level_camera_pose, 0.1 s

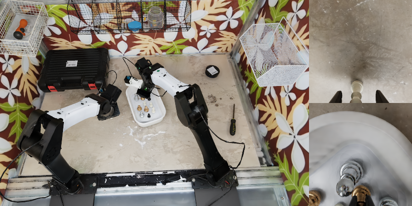R -75 858 542, -31 94 10, 34 2 94, 12. L -234 854 430, -11 94 33, 95 0 33, 40. Camera 899, -1 87 50, 100 1 0
R481715385469594510534502594012 L442714358489594533595500533040

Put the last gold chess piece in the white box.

R482715385469595511534501594000 L441716357488595530595501532035
